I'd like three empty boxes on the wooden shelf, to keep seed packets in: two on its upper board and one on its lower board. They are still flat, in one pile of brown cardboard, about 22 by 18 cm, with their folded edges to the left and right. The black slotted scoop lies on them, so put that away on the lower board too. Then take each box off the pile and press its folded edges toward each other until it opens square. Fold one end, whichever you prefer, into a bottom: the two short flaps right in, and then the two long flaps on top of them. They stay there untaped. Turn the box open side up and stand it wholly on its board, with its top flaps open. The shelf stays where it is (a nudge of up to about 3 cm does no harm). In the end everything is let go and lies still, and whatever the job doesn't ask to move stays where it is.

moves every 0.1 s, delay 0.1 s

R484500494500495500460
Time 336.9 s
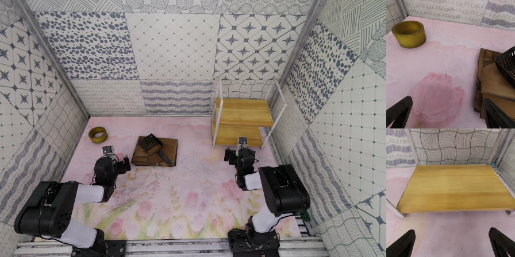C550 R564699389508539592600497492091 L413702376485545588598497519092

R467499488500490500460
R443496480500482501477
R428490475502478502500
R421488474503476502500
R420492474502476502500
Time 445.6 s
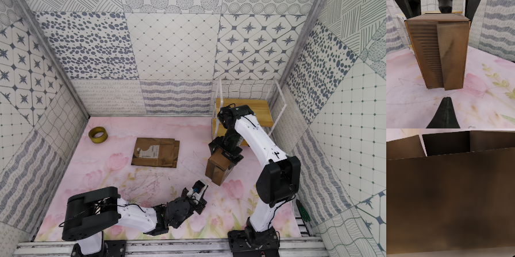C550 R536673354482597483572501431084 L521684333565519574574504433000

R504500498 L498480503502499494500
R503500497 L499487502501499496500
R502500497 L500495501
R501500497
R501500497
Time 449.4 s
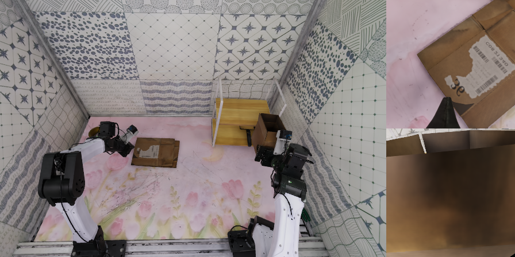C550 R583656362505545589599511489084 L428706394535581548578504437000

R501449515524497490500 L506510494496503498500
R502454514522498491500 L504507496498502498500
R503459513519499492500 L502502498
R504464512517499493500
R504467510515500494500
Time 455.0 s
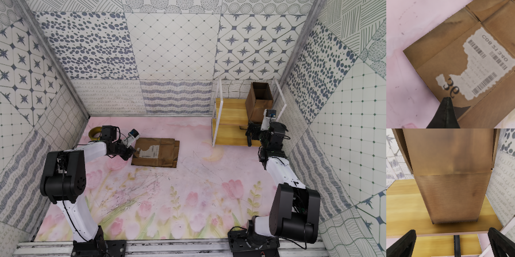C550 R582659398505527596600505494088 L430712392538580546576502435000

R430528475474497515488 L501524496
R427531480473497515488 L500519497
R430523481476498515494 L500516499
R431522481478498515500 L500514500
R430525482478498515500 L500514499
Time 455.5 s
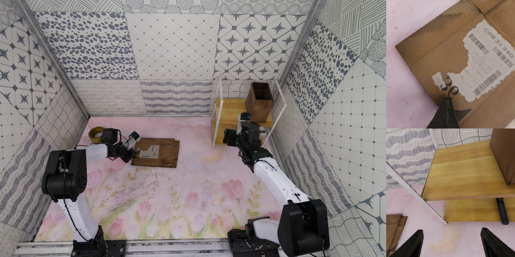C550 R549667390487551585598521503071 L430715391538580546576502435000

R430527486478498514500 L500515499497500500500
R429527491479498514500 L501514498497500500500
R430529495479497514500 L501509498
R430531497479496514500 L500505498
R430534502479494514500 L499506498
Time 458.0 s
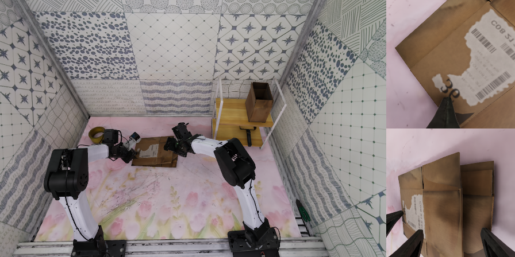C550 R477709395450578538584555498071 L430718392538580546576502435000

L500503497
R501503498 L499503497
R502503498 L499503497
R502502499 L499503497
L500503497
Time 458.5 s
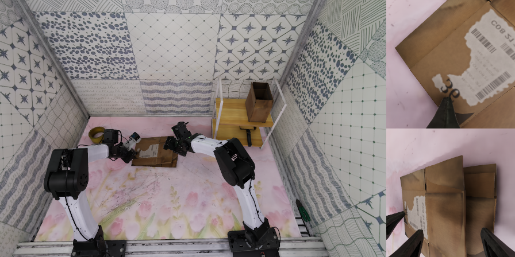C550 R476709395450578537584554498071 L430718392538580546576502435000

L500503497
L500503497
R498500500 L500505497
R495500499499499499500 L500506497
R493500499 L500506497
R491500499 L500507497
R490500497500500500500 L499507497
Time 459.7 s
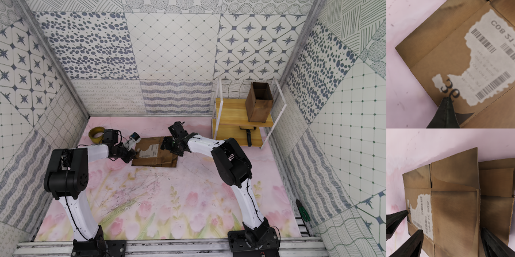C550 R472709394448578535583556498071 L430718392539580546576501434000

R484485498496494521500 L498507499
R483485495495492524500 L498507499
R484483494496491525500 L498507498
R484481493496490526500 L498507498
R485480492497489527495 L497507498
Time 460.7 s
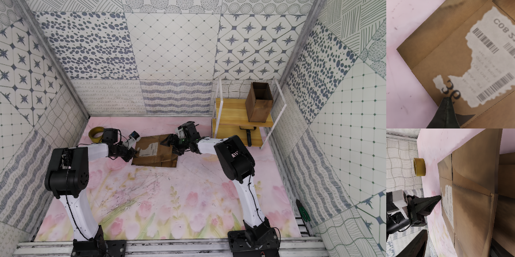C550 R469705395414547517547588498059 L430717394540579547575501434000

R494497493500493521492 L497507495497500502500
R496503492499495516492 L497507495497500502500
R497500492500496511492 L498497497
R498496494501497508492 L498488497
R498492495502498505492 L497478497
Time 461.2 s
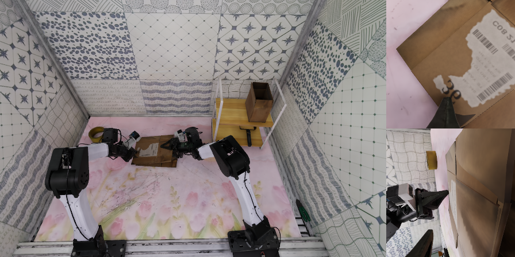C550 R466707393405530511530595497045 L429718394539580546575501434000

R499493496502498504492 L496471497
R500495495501498502492 L497466499
R501495496501499502492 L498461501504501499500
R501495495501499502492 L499457504506501499500
R501495496501499502492 L499454507508501499500
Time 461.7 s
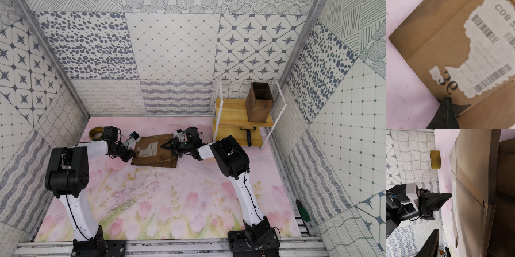C550 R466706393405528511528596498030 L428718390537585538576496435000

R501494496501499502492 L499451512510501499500
R501494496501499502492 L498450515512501499500
R501494496501499502492 L498449516513500499500
R501493496501499502492 L498449516513500499500
R500492497502499501492 L499451516513500498500
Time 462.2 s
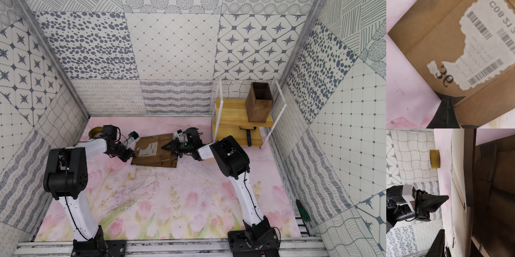C550 R466707392405528511528596497016 L428715388537586534576494435000

R500491499502499501494 L499453517513500498500
R500490501502499501495 L499456516513501498500
R500490501502500501495 L500457516513501498500
R499491501502500501495 L500457517514501498500
R499492501 L500457518514501498500
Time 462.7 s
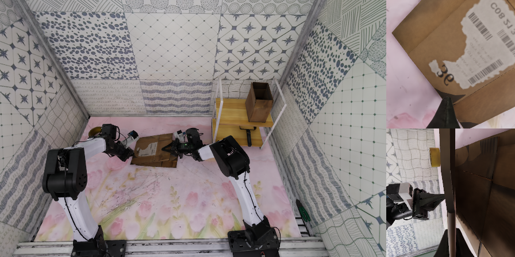C550 R466706392404527510527596498004 L427714388536587534576494435000

R500495501 L501460517513501498500
L502469513511501498500
R500500500500500500506 L502484507506501498500
L502497502
L501503499
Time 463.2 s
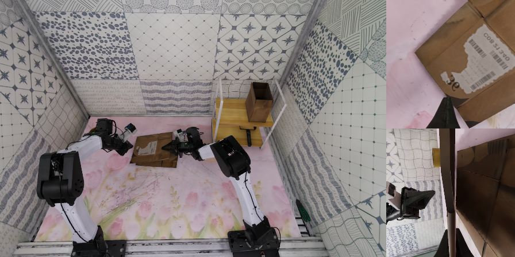C550 R466704392404527510527596499004 L427702393538581544575501434000

L500504499
L500504499
L500504499
L500504499
L500504499
L500504499
L500504499
L500504499
R508497495497501495500 L503496488504504496528
R516494489494503490500 L506488477508509492528
R531478479490506482500 L507478456512513487516
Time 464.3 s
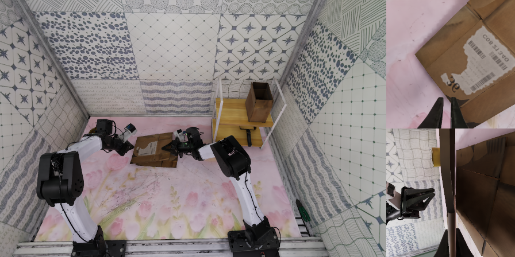C550 R467704391405528509528596497004 L428703391541580544574499433020

R543463474487509477500 L507462447517516484500
R555460468486512472500 L508452444521516481500
R562467464485513468500 L510453444521516480500
R567485459482515464500 L520459446520516480500
R570499456478516460500 L529464448518516481500
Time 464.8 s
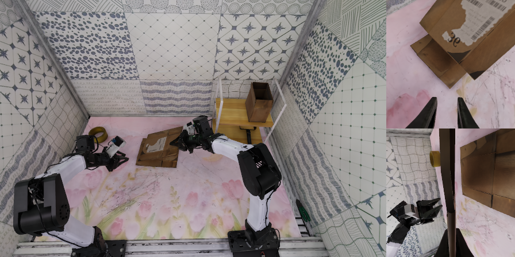C550 R482680381414549517547587487004 L427693370561562550565498424028

R571500458478517459500 L543467463517514482500
R571492460481517458500 L549467478517511482500
R569492463483518459500 L553472491515509484500
R566496464483518460500 L554475497512507485500
R562504467483519461500 L552477503510505487500
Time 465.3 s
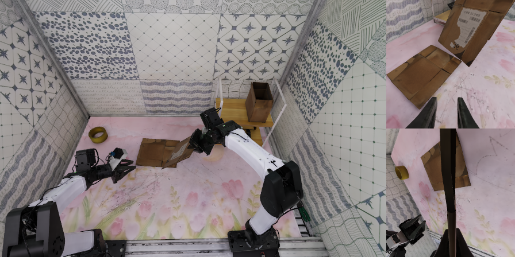C550 R504670369445581521572558463004 L443685357578540548552501415028

R558508467482518462500 L550477505510504488500
R552509472484517464500 L549478507510502488500
R548511477485516466500 L549482508508501488500
R542516482486514469500 L552486508506502488500
R538519485486513471500 L554486507507502488500
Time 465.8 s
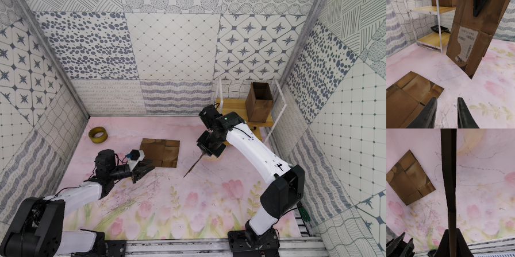C550 R519668361479596517579526444004 L466681355588524540541502409028

R530517489488510476500 L547491504505502490500
R524514492491508480500 L539495502503502493500
R518511493493505485500 L521493504502499495500
R514509494494504488500 L510490507503498496500
R512507495494503490500 L503488509503496497500
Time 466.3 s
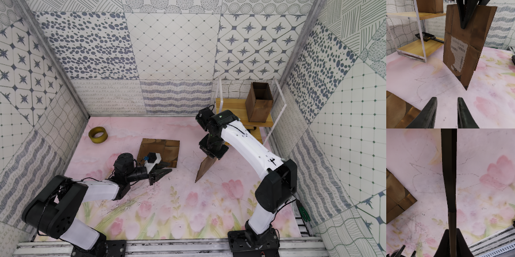C550 R525671359497599510576509436004 L482683353593517533534499406028

R510507495494502491500 L501490508503497498500
R510507496495502491500 L501493507502497499500
R509507496495502491500 L501493506502497499500
R508506496495502492500 L501494505
R506503496497501495500 L501496502
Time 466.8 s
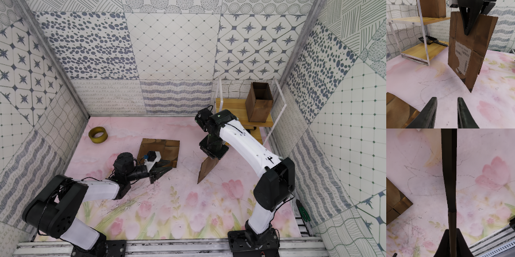C550 R526673359502600508575504434004 L482681355592515536536500407028

R505501497498501497500 L501498501
R503499498
hold
hold
hold
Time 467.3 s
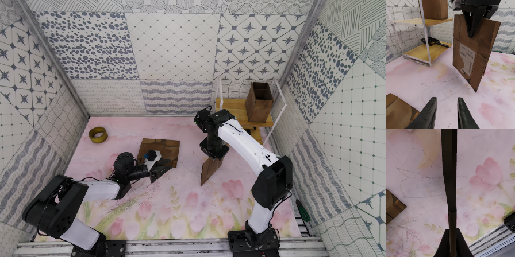C550 R528673358506600505575499434004 L482681356592514537537501407028

hold
R499504500 L509499496501496498516
R499507500 L517498493502491497516
R499510500 L525498489502485495508
R499513500 L525501489501479494500
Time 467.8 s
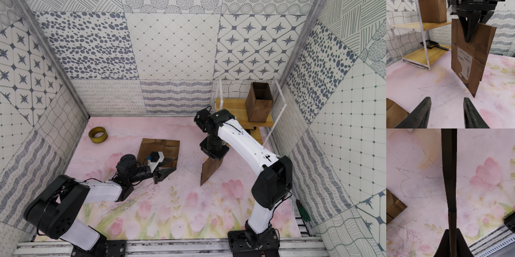C550 R528673358506600505575499434004 L487679353591512539539502408043

R499513500 L523500494502474493500
R499512500 L521499499502471493500
R499509500 L517497503502470493500
R499506500 L513496504503469493500
R499503500 L518494525503475494500
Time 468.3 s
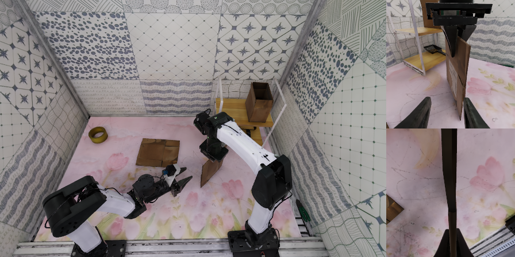C550 R528677358506600504575498434004 L503680344582505556556502417043

R499503499 L524493545502481495500
R500503499 L523493537501487497500
R500503499 L519498513500492499500
R496503493498499503500 L516502492499495500500
R494503490496498505500 L520501484499496500500
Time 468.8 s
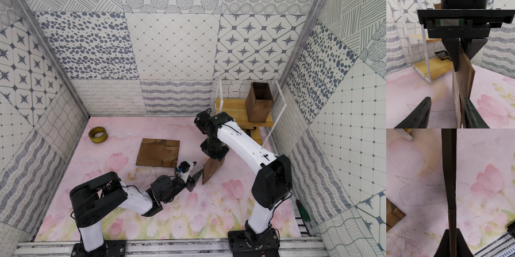C550 R529677360510599508574498433004 L514678351572500569569501428043

R493502491496498505500 L513502489499497500500
R496501496498499503500 L504506497499497501500
R498500499 L497510504499497502500
L496511505499497502500
L496509504499498502500
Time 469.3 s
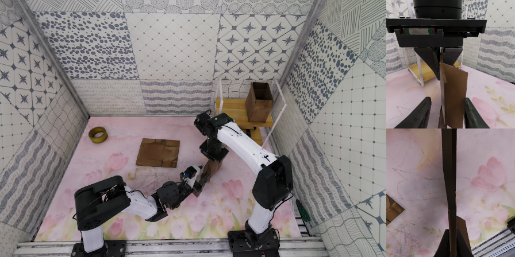C550 R528678358506600505575499433004 L520676346572499569569500428043

L496507504
L497505503
L497505503
L498504502
L499503501
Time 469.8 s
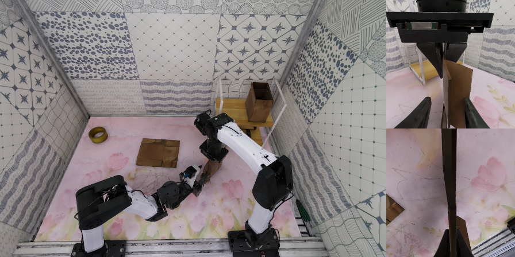C550 R528678358506600505575499434004 L519677347571500570570500429043

L499503500
L500503499
L500502499
hold
hold
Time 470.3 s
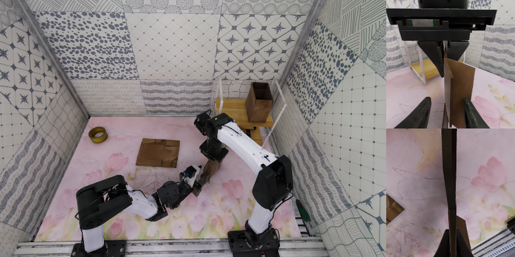C550 R528678358506600505575499434004 L519678347571500570570501429043

hold
L499508499
L499515499
L499526500
L498531502
L499527502
L501520502502500497500
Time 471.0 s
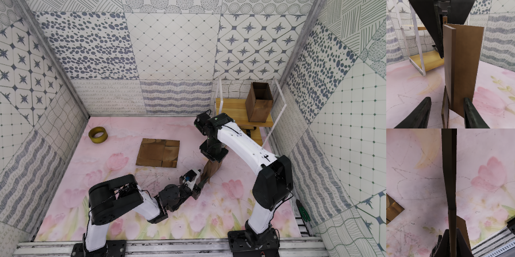C550 R528678358506600505575499434004 L518689348570504571571502429043

L505504501503496495495
L508493502503492495495
L508486503503496495494
L507485501503502495494
L503491501502503497494
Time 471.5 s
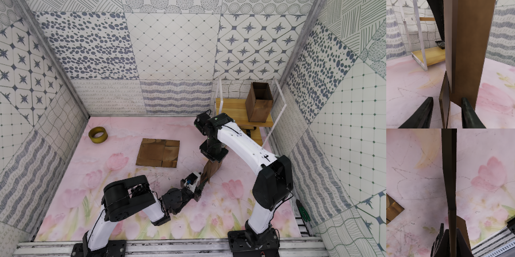C550 R528678358505600505575499434004 L519694348567503574574502433037

L503492500501503498494
L503494499501502498494
L503494499501502498494
L503494499501502498494
L503494499501502498494
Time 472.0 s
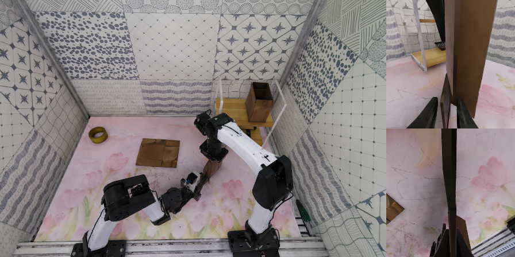C550 R528678358505600505575499434004 L519693349568502573573501432025

L502494499501502498494
L502495500501501498494
L501495500501500499494
L501496500500500499494
L501497500500500499495
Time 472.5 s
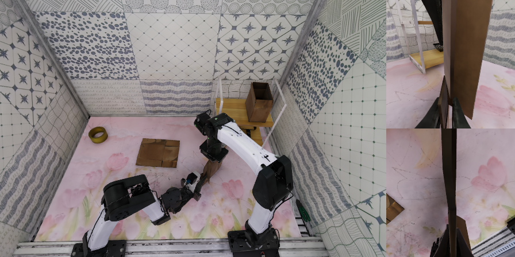C550 R528678358505600505575499434004 L520693348569501572572501431014

L501497500500500499495
L501497500500500499495
L501497500500500500495
L502497500
L502497499
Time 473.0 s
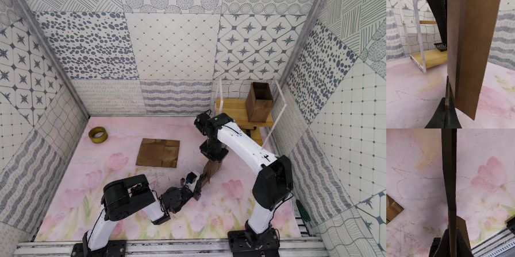C550 R528678358506600505575499434004 L519693349569501573573500431002

L501498500
L501497500
L501498500
R501490500501500500526 L502498500
R502480499501500500526 L501498500
R503481492501501499516
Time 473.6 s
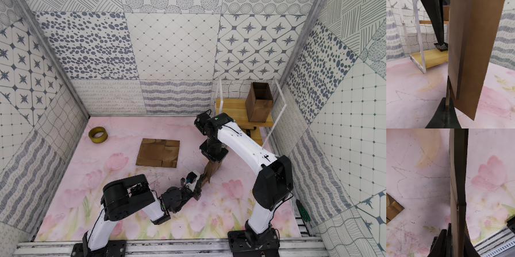C550 R527677358504600505575500434021 L520693349569501572572501431001

R505487484 L499499500
R507495475499501497500 L498499500
R507497472500500496500 L498499500
R515502473500500497509
R523506476501500497509
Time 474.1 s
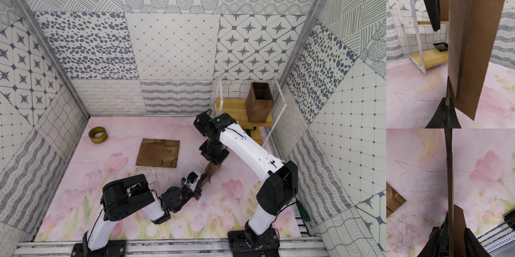C550 R526672352503600506576502435031 L520692349569502572572502431002

R528511479500501497511
R528512480500501496507 L498499500
R522511487499501496500 L498499501
R515508493499500496500 L497499501
R510504498499500496500 L497499501
